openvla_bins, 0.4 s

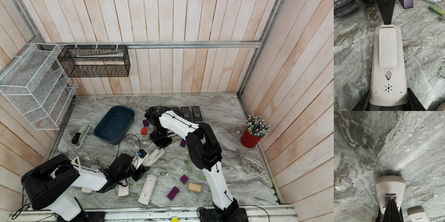R -37 190 932, -9 73 68, 70 53 -48, 0. L -112 273 915, 59 -3 81, 68 56 -47, 48. Camera 891, -1 -64 -77

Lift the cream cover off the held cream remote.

128 128 128 128 128 128 0 128 128 128 128 128 128 98
